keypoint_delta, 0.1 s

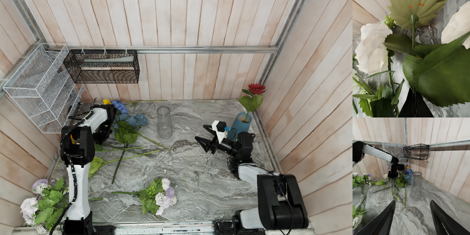R 113 675 466, -83 1 55, 55 1 83, 70. L -415 868 529, -47 87 -16, 28 32 91, 2. Camera 901, 0 77 63, 100 0 0

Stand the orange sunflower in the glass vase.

R500500500498500496503500504 L522454498500498494503501502
